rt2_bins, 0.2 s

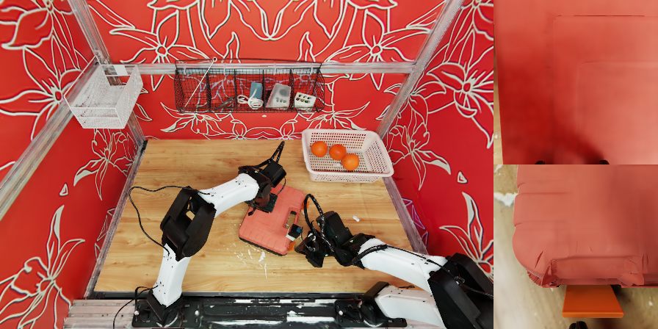R 186 -113 37, 22 57 -79, 92 -39 -2, 0. L 342 8 71, 26 -10 -96, -38 -92 -1, 29. Camera -131 63 876, 64 0 -77, 0 -100 0

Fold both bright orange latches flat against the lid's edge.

0 130 133 128 127 128 128 255 128 128 128 128 128 128 177
